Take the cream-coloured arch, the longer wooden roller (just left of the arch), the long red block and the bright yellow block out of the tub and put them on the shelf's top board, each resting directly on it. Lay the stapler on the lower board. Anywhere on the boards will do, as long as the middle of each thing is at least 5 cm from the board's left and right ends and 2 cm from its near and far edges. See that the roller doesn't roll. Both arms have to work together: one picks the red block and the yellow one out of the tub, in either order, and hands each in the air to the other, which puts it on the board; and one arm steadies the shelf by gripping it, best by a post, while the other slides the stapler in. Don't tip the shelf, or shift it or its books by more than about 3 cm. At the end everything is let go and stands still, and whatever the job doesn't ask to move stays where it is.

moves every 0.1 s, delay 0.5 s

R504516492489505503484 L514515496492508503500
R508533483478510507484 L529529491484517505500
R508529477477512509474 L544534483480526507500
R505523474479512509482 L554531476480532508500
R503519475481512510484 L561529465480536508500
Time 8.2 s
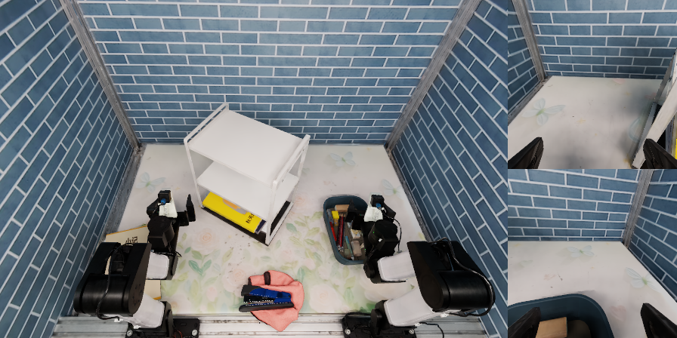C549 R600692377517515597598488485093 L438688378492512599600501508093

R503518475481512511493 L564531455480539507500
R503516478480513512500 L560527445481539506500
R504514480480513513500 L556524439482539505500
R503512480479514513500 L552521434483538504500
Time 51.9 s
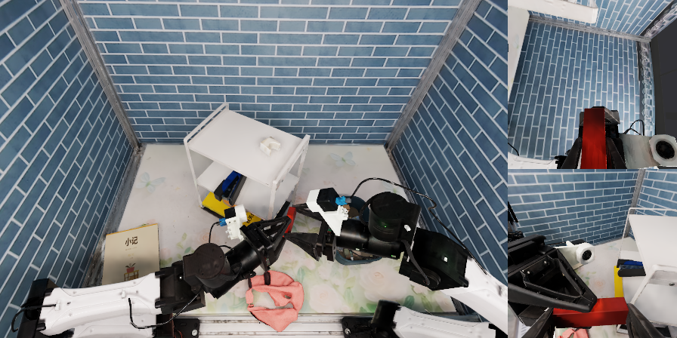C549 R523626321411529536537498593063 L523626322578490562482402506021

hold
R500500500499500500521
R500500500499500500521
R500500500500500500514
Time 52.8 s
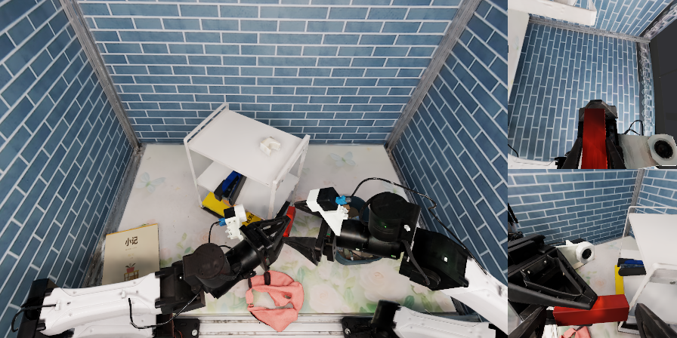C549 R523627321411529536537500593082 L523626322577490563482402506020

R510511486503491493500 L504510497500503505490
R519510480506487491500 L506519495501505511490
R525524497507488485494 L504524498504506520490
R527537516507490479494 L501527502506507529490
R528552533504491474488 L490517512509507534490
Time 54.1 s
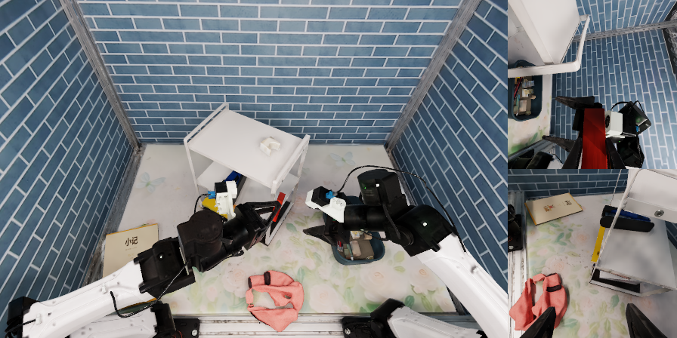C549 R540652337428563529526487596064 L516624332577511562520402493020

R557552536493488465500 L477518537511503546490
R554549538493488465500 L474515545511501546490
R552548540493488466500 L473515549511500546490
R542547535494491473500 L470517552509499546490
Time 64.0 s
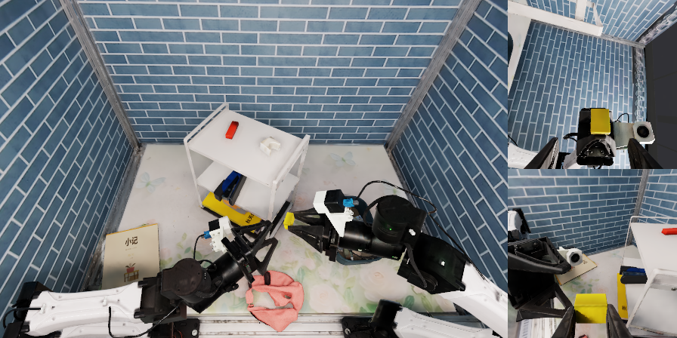C549 R523626320408521533534500594027 L516628318576489564478403509064

L501486500500502496486
L500487500500502496486
L500487500500501496486
L500490500500501497486
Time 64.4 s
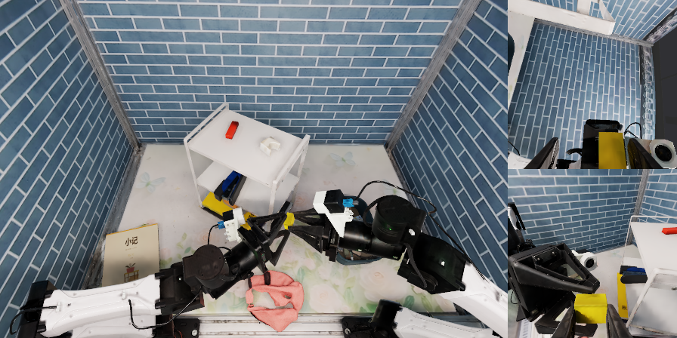C549 R523626320408521533534500594027 L523629323577492563481402510063

L500492500500501498486
L500495500500501498486
L500498500500501499486
L500500500500500500486
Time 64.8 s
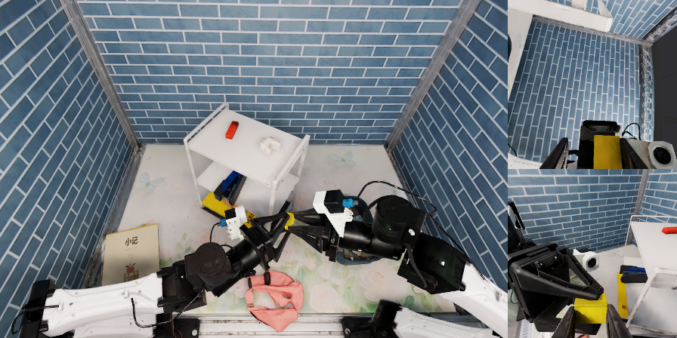C549 R523626320408521533534500594027 L523628323577491563480402510044

L501501499500500501487
L501501499500500501487
L500501499500500500493
L500501500500500501493
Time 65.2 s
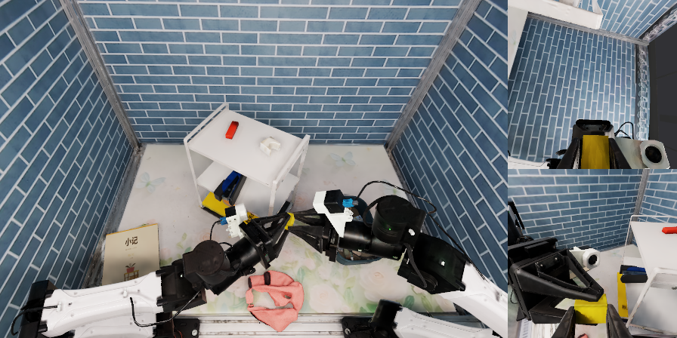C549 R523626320408521533534500594027 L523625323578488562478403510024

L500501500500500501493
hold
R500500500501500500521
R500500500501500500521
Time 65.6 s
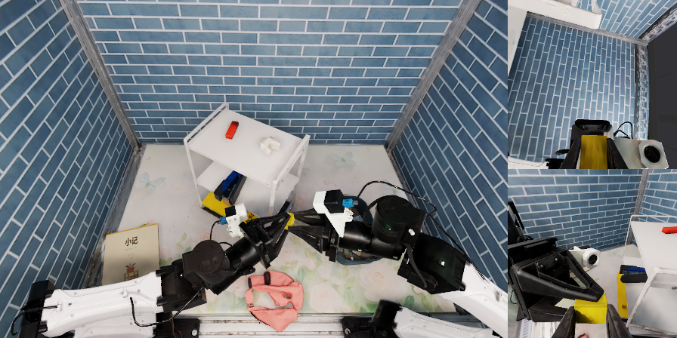C549 R523626320408521533534500594027 L523625323578488562478403510022

R500500500501499500515
hold
R500498500
R499498499
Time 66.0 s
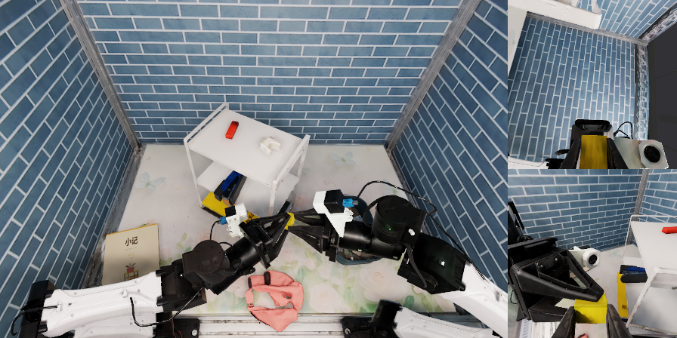C549 R523626320408522533534500594030 L523625323578488562478403510022

R499503495499497499500
R499508491497495497500
R514516492494499494500 L503508497501502505490
R529524495490504491500 L506516494502504510490
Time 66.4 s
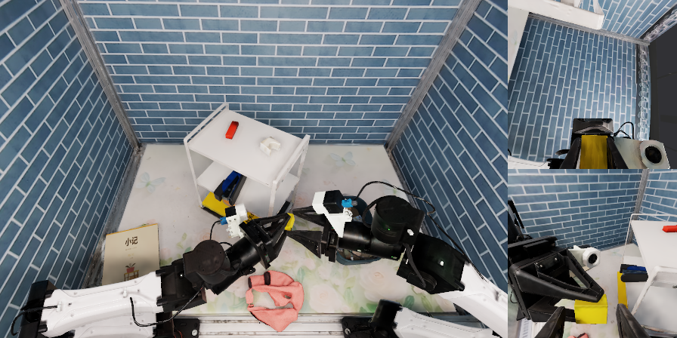C549 R523627320408522533534500594047 L523626323578489562478403510022

R538536500483510486500 L505521498505506519490
R540544502478513482500 L503522502508507526490
R539554504472515478500 L495513512511507532490
R542558506468518476500 L490508517513508536490
R546556505467520476500 L480501524516507538490
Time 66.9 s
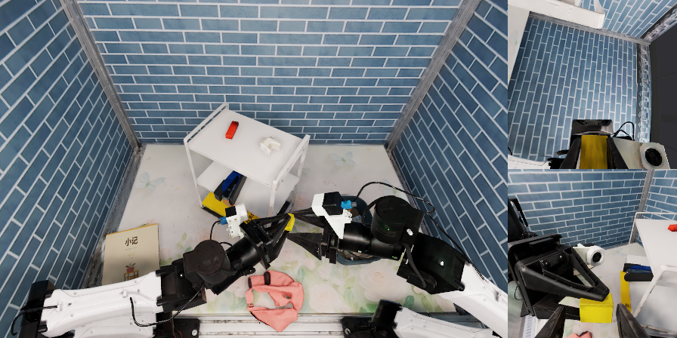C549 R524628319408524531532501595047 L524626323578490561480403510022

R548553502468520476500 L473500527517507540490
R550549504469521477500 L463503536517503542490
R551547508470523478500 L457505542518500542490
R552546512471524477500 L460513537518501543490
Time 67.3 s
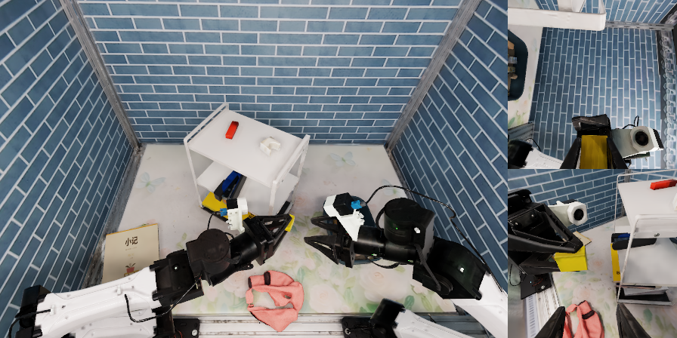C549 R536638321417542537545510589047 L523628326582503557502400503022

R551546514472523477500 L465518529517503544490
R552546517472523477500 L468519525517505545490
R553546520472523476500 L465517528517505544490
R555547520471522476500 L459516533517504545490
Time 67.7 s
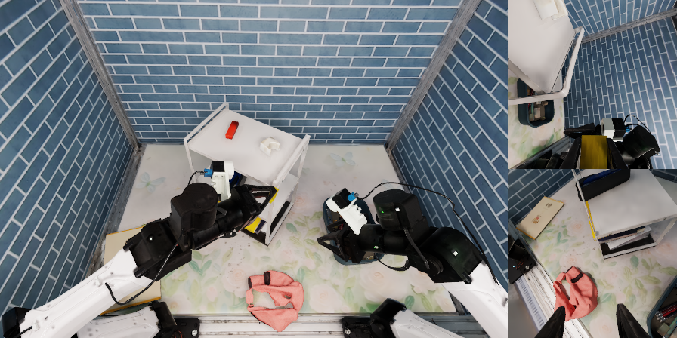C549 R549653326438569537567522571047 L513619339577519561534407486022

R556546520470521476500 L456515535516504545490
R557545520471520479500 L452514535515502544490
R556545521471520481500 L449513536514501543490
R547543517477516485500 L459508534512501536490
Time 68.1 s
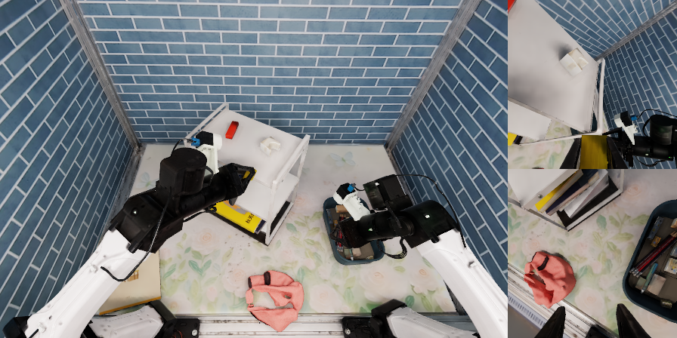C549 R563668335465590526588521544047 L501619351565536568567431473022

R537541513481513489500 L470501534511501529490
R523533495486508493500 L481506537507500520490
R513527483488505495500 L485513542504498513490
R507516479491502497500 L493519542502497508490
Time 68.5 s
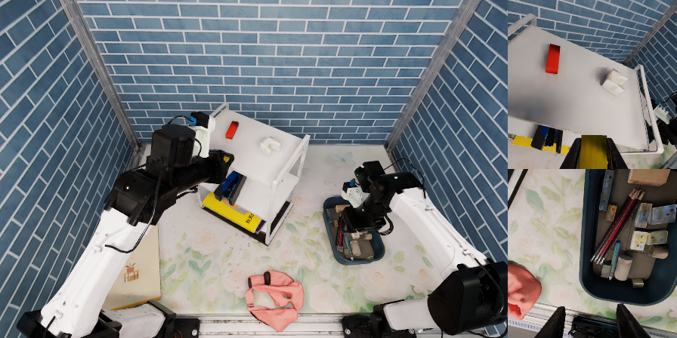C549 R579686346490599502598510517047 L487620363548547574587467464022

R505508481492502498500 L502519541501498505490
R504501488494502498500 L505513531503499503490
R504499489494502498500 L503509522504499501490
R504498487493502498500 L500507513503498501490
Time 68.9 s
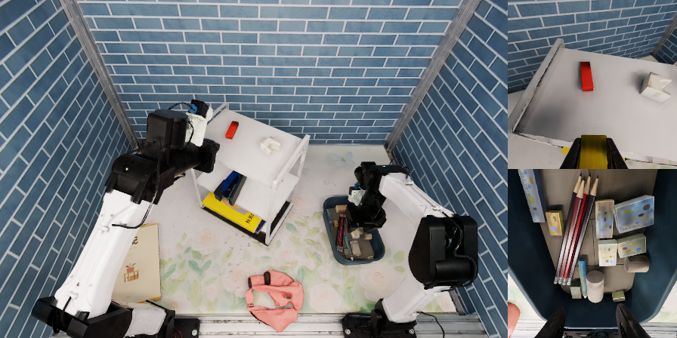C549 R589700352498599485600503504047 L478621373536551578592494461022

R504498487493501498500 L499513509
R504498487493501498500 L498513507
R503499489494501499500 L497511505
R502499492496501499500 L497503504
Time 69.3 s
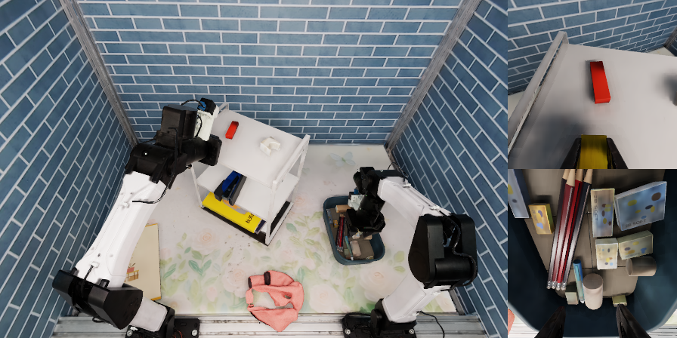C549 R589703350499599483600502503047 L479628384533555577592498462022

R501499496 L497502504
L497503503
L497504503
L497503502
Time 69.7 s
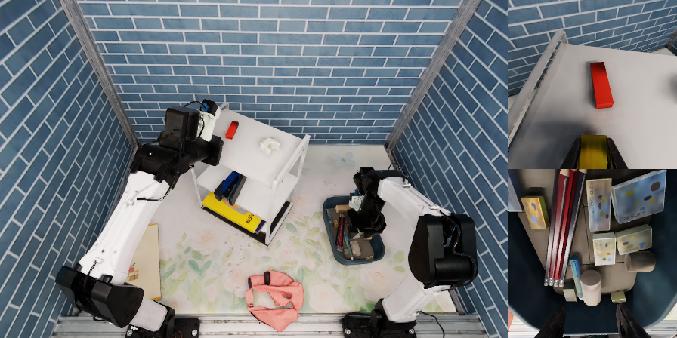C549 R590703348500598480600501503047 L479631385533555577592498462022

R499500502 L497500501
R499500502 L498497500
R499500502 L499498499
R499500502 L500498499
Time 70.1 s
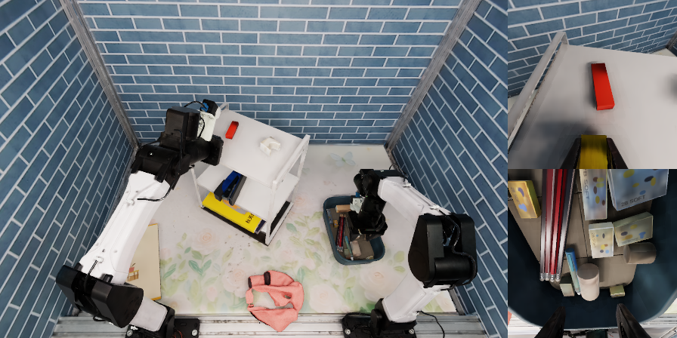C549 R590703347500597477600500502047 L479631386533554577593498462022

R499500502
R499500502
hold
R499510504502498501500 L500500500499500500535
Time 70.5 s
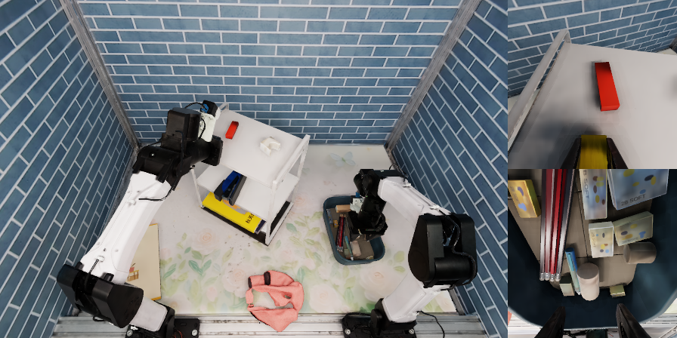C549 R590703347501597477600500502047 L479632387531554578593499464022

R498520507504496501500 L500500500499500500535
R498524504503496501500 L499505497497501501522
R498525499501497501500 L499509494495501502500
R499520499 L496502487495501502500
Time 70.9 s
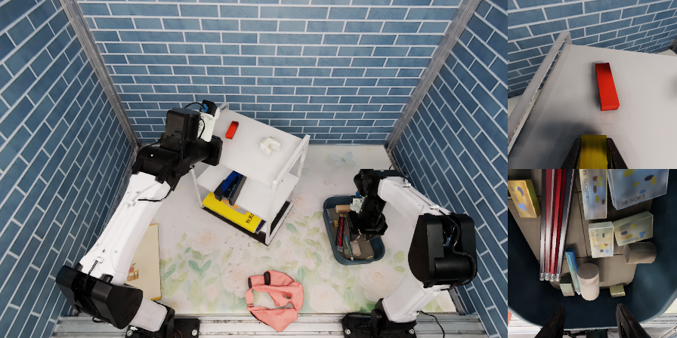C549 R590703347501597477600500502047 L479632387531554578593499464022

R499518499 L493493481495500501500
R499516495500498500500 L487480473498499500500
R499516491498498500500 L482470467501498499500
R499512492498498500500 L470475454501495499500
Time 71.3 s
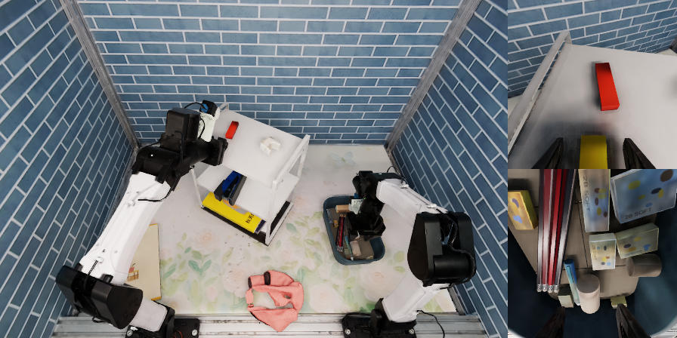C549 R590707348500598479600500502047 L478632386531554578593499464055

R499509495 L460484445500493499500
R499506496499498500493 L453494437499489500500
R499505496499498500493 L451503435497487500500
R499505495499498500486 L458504442497487500500
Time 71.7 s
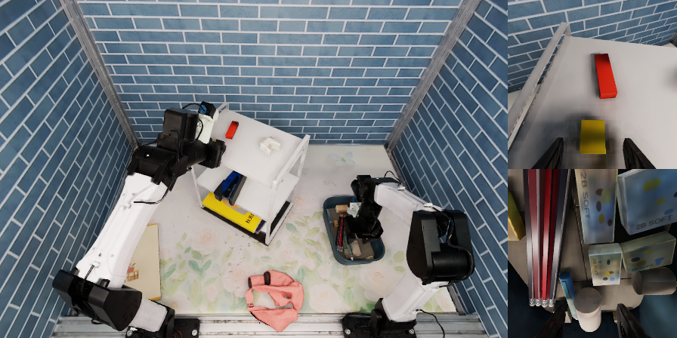C549 R590712347501598479600500503047 L477630382530557577593500464055

R499505495499498500486 L463502450498487499500
R499504496499498500486 L474503464498490499500
R499503497500498500486 L481505474497492499500
R500503498500499500486 L489508487496495499500
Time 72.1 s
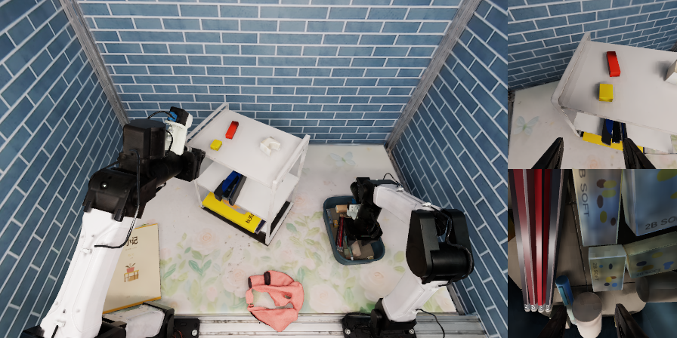C549 R591713347501598479600500503043 L464620364525550583596500471055

R500503497500499500486 L494512498494496499500
R501502498500499500493 L497512502494497499500
R501503498499499500493 L498510502495498499500
R501502498499500500493 L498510503495498499500
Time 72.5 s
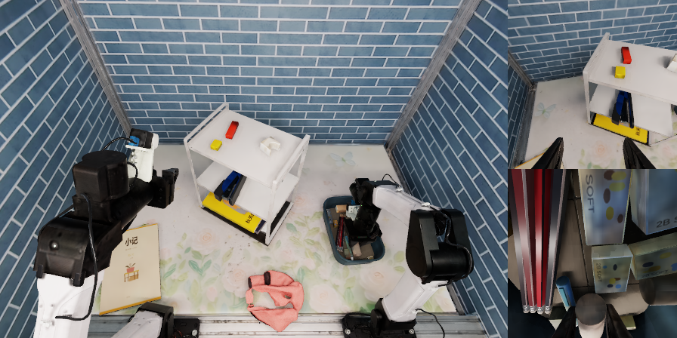C549 R590714346501598478600500504027 L453614346516544589598501481055

R501501493497500500490 L499509503496498499500
R501500489495500500490 L499508503496498499500
R501492487494500500490 L500507503497499499500
R501484486492500500490 L500505501
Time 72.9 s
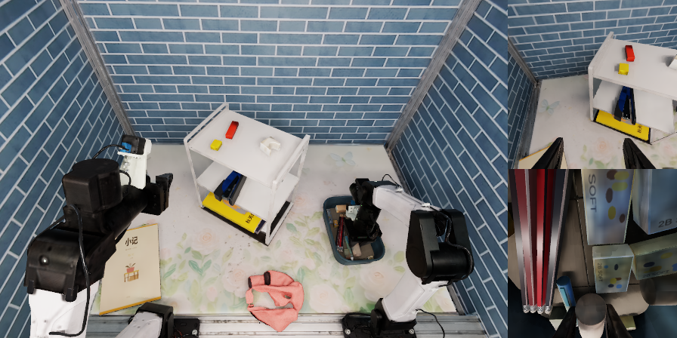C549 R590714346501598478600500504026 L452615343514544589599501484055

R503473497495503498490 L500502500
R505462512499505496490
R497451525510506491490
R488447526517506487490
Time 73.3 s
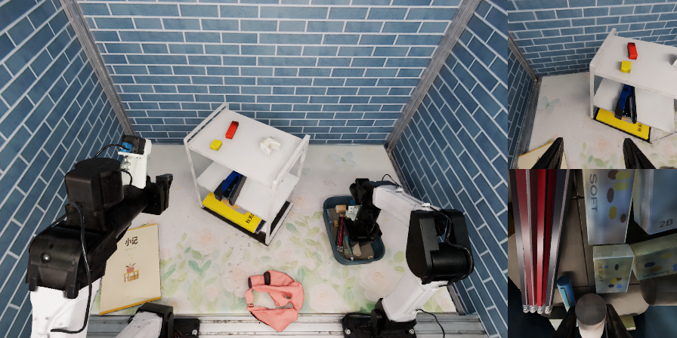C549 R590714346501598478600500505026 L451616344513546588599500485055

R469441511525503485490
R457432503533500485490
R452425498539500487490
R453426496541501490490
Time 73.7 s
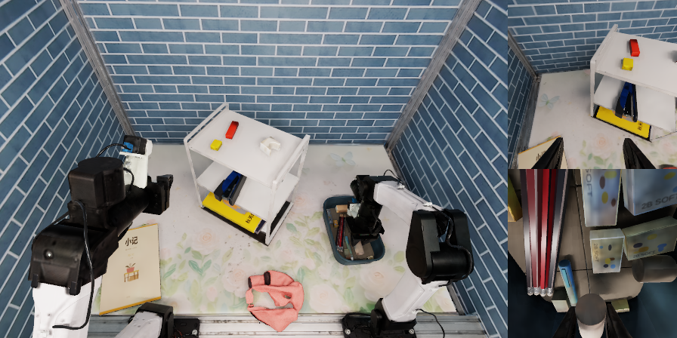C549 R591708347503597477600498504026 L451617344513548587599500486055

R455428495542503494490
R455427495544503498490
R456424492545503503490
R457420490546503507490
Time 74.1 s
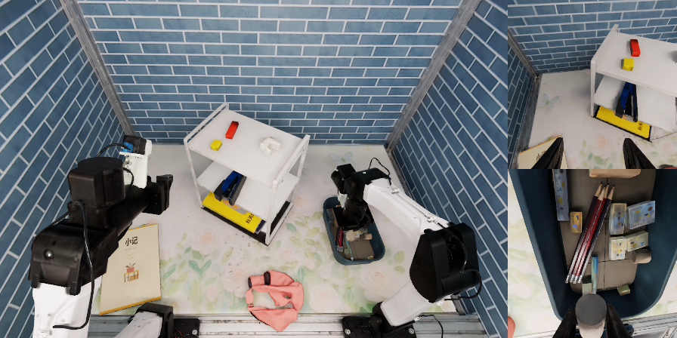C549 R578693350516599502598484509026 L451617344513548587599500486055

R456416487546501513490
R454414484546499517490
R449411481544496523490
R443409479542493527490
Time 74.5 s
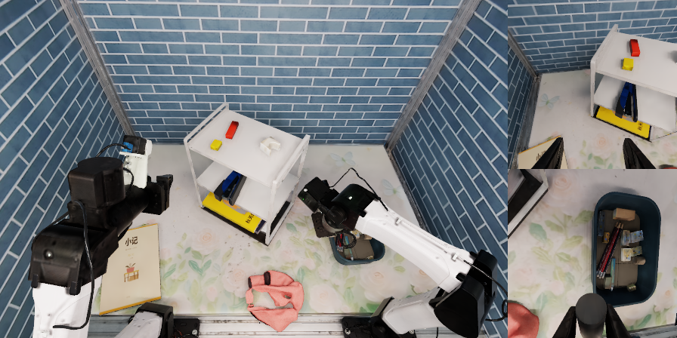C549 R558676345520589540596473512026 L451617344513548587599500486055

R452421484535494526490
R461435488528495524490
R474450496520497516490
R481460500514498509490
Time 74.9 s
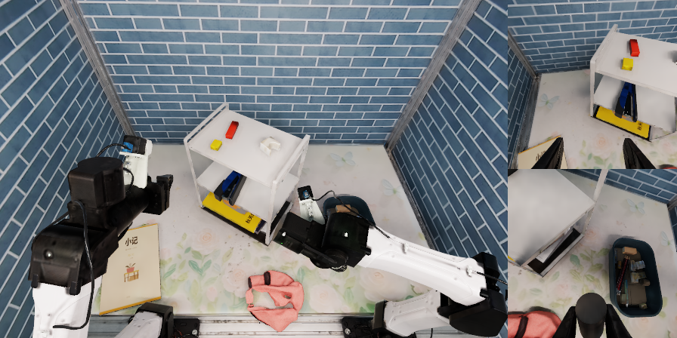C549 R539657337506568573596476514026 L451617344513548587599499486055

R470454508509498507490
R454444515506498507490
R444436530505498509490
R445438542504498509490
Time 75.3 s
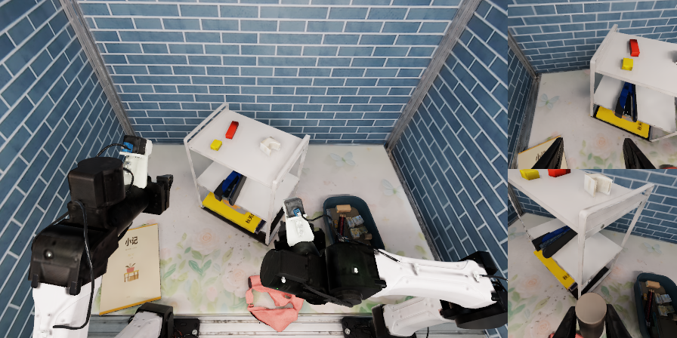C549 R523640329484542589597489523026 L451617344513548587599499486055

R456445556505499508490
R460446563507498509490
R468452565508499511490
R473454565510499514490
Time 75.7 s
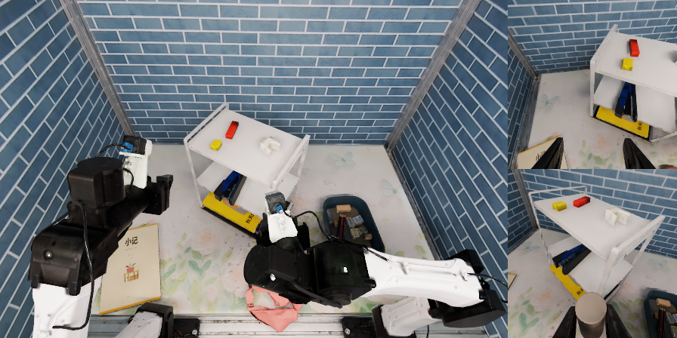C549 R510630330478535591596489527026 L451617344513547587599499486055

R479468557509499514490
R484480549508499514490
R489496539506498511490
R491506534505498509490
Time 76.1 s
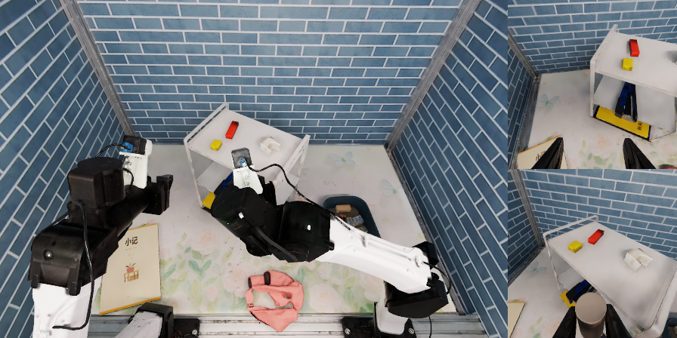C549 R494618348479530593597492525026 L451617344513547587599499486055

R495515530503499506490
R500510526503500507490
R502495519504500510490
R502490514504500510490
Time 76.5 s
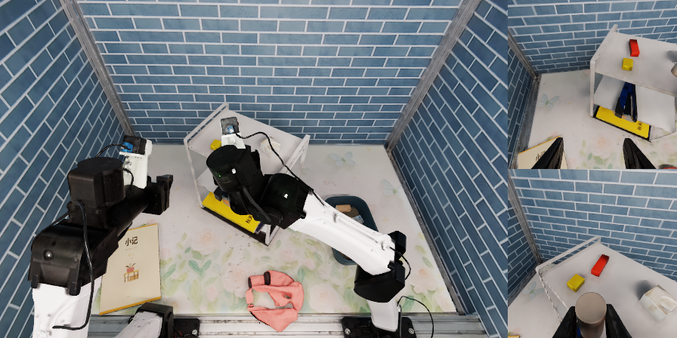C549 R488616367479525595597495523026 L451617344513547587599499486055

R503496509502500506490
R505501508500500503490
R506501506
R506500505
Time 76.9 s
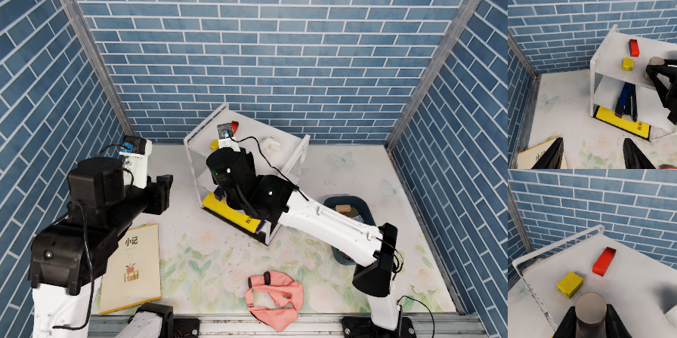C549 R486628376480526594597493523026 L451617344513547587599499486055

R506500505
R506500505
R506500505
R506500505
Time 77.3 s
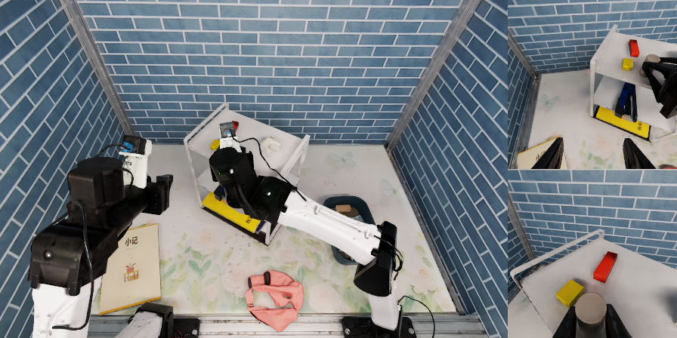C549 R485628378479522595597497522026 L451617344513547587599499486055

R506500504
R505500503
R504501501
R503501500
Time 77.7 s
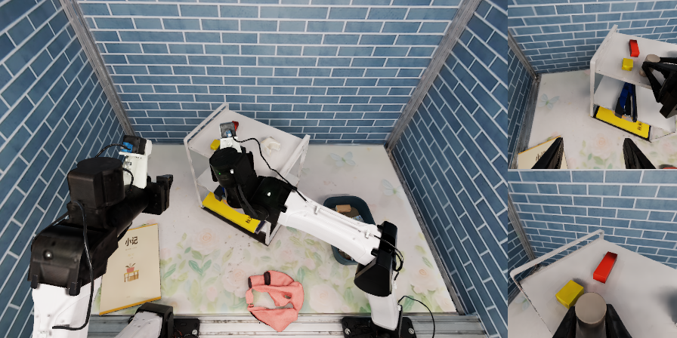C549 R485628378479522595597498522026 L451617344513547587599499486055

R503500500
R502500500
hold
hold
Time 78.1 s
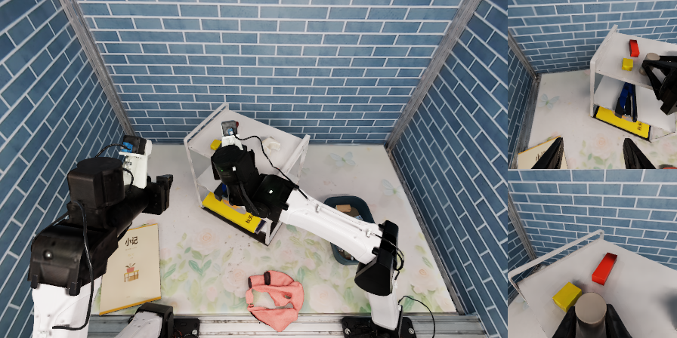C549 R485628379478523595597498523026 L451617344513547587599499486055

hold
R501501500
R501502500
R501502500
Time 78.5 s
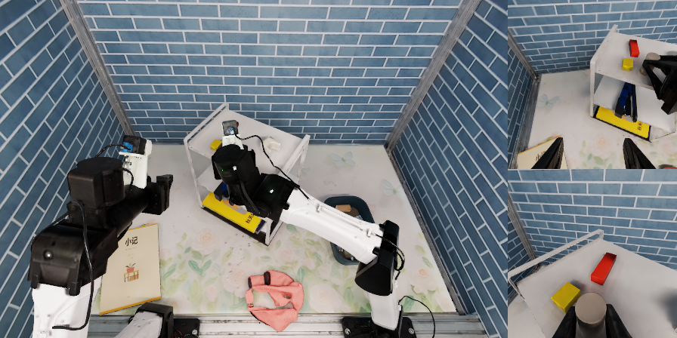C549 R486628379478523595597498523026 L451617344513547587599499486055

R501503500
R501504500500500499524
R500504500500500500524
R499500500501500501516
R497486499504500506500
R497485499504500506500
R497485499504500506500
R499488499503501505500
R501493499501501503500
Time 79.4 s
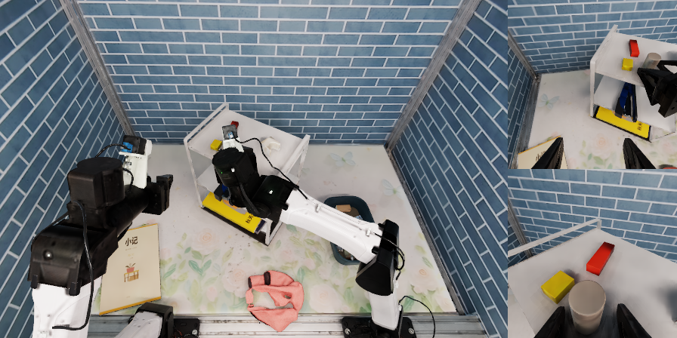C549 R487633380480527594597493523048 L451617344513547587599499486055

R505491491500502501500
R507487484
R510481474500502500500
R511474464501502501500
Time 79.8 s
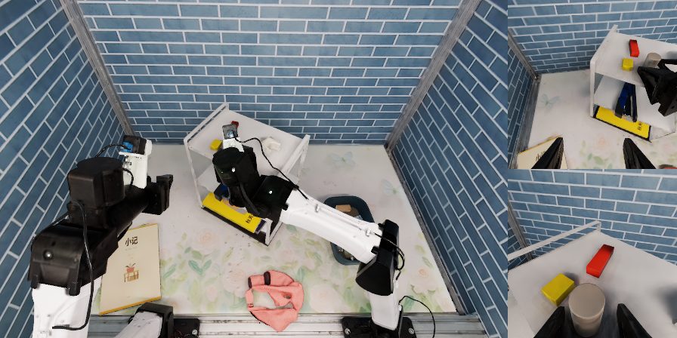C549 R487632380480525595597495522048 L451617344513547587599499486055

R507470456501501502500
R504471454501500503500
R501476460501499503500
R499479467501498502500
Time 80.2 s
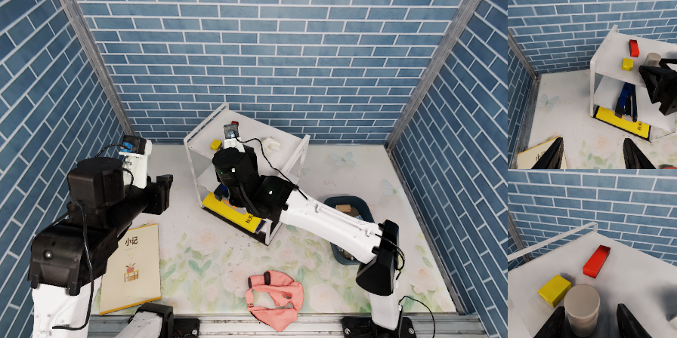C549 R488632379482525595598494520048 L451617344513547587599499486055

R502484480
R505486489
R507489495
R506489495
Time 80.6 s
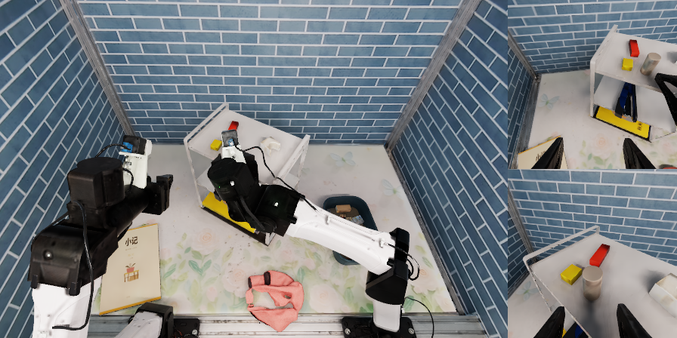C549 R488625366481524595598495521048 L451617344513547587599499486055

R506489495
R505489495
R505489496
R503491497
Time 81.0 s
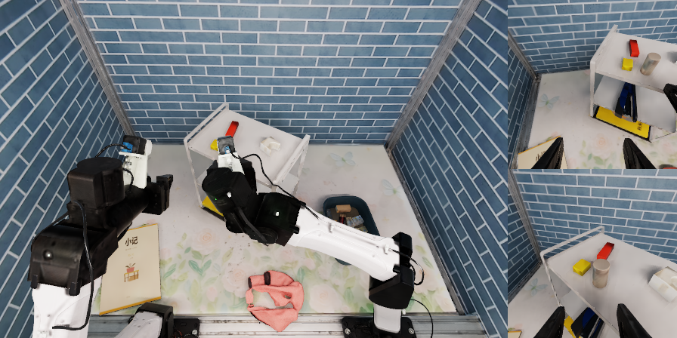C549 R486623361479523595597495522048 L451617344513547587599499486055

R501496498
hold
R498504500
R498504500
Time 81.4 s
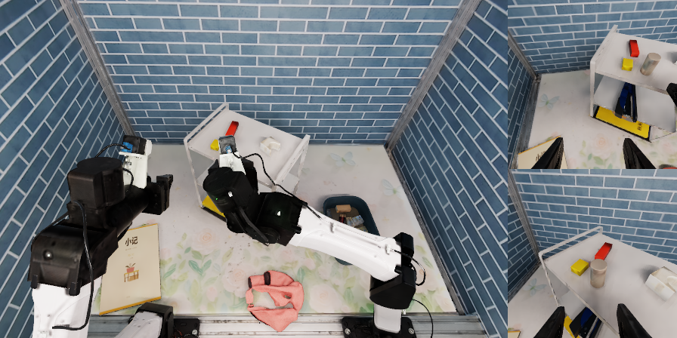C549 R487622360480523595597496522048 L451617344513547587599499486055

R498503500
R498503500
R498503501
R498503501
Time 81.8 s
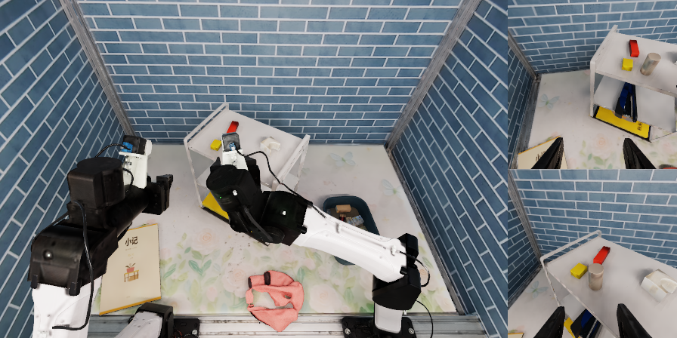C549 R488619360479522595598497522048 L451617344513547587599499486055

R498503500
R498503501
R498503501
R498503501
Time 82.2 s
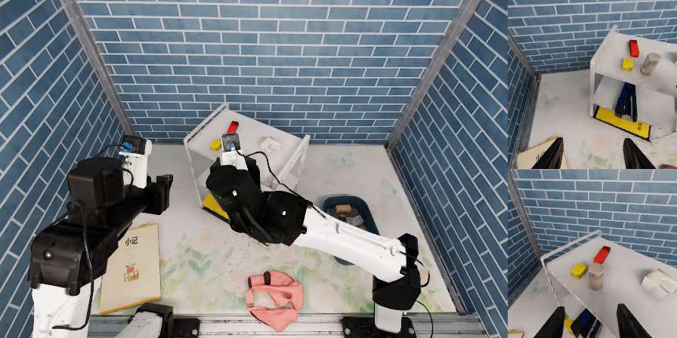C549 R488619360479522595598497522048 L451617344513547587599499486055

R498503500
R498503500
R498503501
R498503500
